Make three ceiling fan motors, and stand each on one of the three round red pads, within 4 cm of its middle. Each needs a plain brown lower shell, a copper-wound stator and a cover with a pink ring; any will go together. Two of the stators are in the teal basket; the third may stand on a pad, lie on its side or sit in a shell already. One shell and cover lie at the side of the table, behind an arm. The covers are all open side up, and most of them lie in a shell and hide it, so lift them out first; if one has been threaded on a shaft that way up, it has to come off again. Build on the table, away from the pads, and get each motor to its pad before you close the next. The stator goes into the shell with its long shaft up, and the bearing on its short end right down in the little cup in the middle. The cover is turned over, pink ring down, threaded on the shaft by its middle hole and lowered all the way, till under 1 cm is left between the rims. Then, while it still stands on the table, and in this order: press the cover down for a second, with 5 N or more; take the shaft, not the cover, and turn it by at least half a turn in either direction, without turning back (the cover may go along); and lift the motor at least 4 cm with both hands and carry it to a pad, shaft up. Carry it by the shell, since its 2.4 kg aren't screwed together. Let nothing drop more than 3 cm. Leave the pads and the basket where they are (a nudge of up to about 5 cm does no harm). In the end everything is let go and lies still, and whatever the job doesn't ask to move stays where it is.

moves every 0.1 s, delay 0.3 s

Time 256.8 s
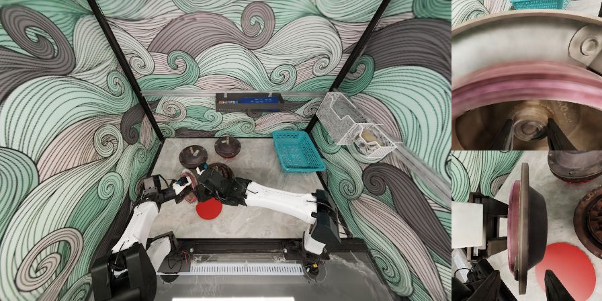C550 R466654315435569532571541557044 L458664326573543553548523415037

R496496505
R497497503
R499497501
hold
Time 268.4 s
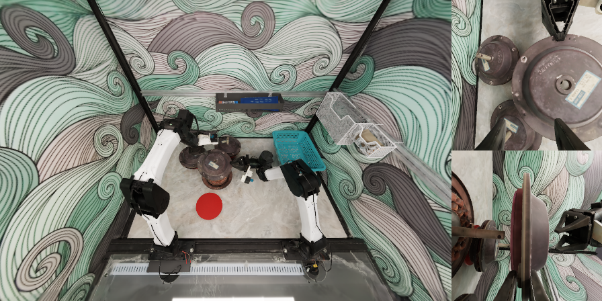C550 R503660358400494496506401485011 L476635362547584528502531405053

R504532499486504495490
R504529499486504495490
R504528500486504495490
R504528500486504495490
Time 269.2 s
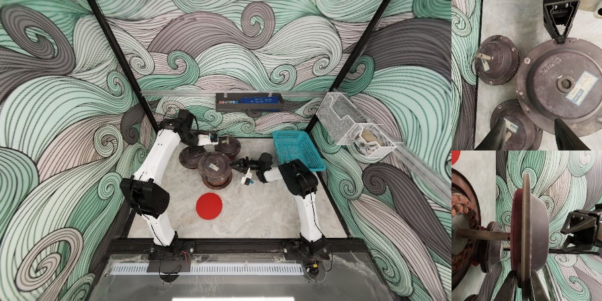C550 R503665357400496496505401489011 L476635362547584528502530405053

R501506503494502498490
hold
R499497498
R499495496
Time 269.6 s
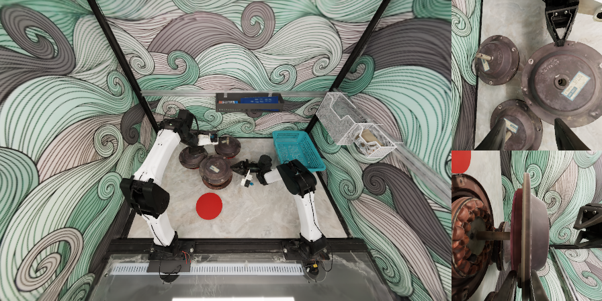C550 R504671358400498500502400498011 L476635362547584528502530405053

R499494496503497501490
R499494496503497501490
R499494496503497501490
R499494496503498501490
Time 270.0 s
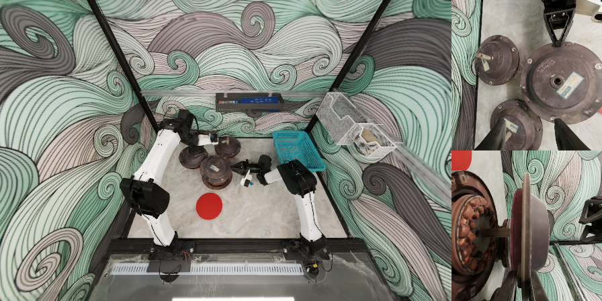C550 R504672359400499501501400501011 L476635362547584528502530405053

R499494497503498501490
R500494498503499501490
R500494499
R500494500
R500495501
R500496501
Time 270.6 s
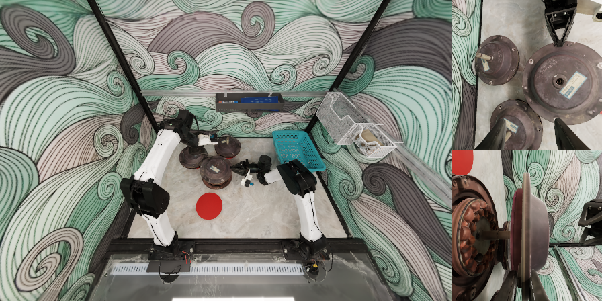C550 R504671358400499499501400500011 L476635362547584528502530405053

R500496501
R500497501
R500497501
R500497501
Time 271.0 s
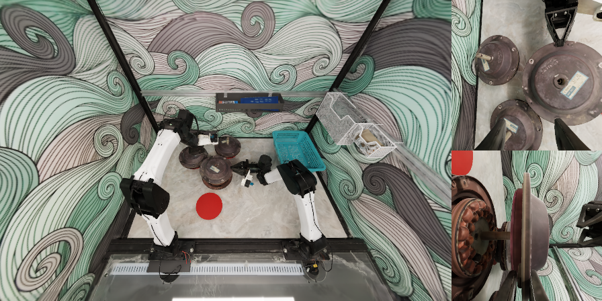C550 R504671358400499499501400499011 L476635362547584528502530405053

R500497501
R500497501
R500497501
hold
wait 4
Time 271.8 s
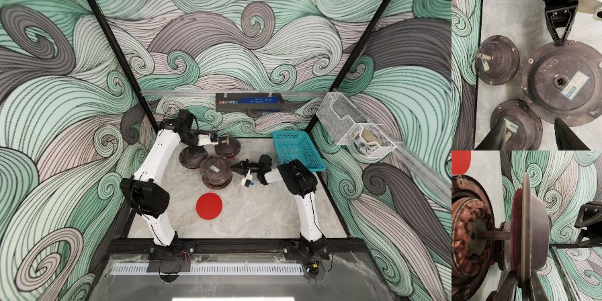C550 R504670358400498499502400498011 L476635362547584528502530405053

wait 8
R500502501
R501502503
R501501503
R500501502
R500501502
R500501502
R500501502
R500501502
R500501502
R500501502
R500502502
R501502501
R501503500
R501504500
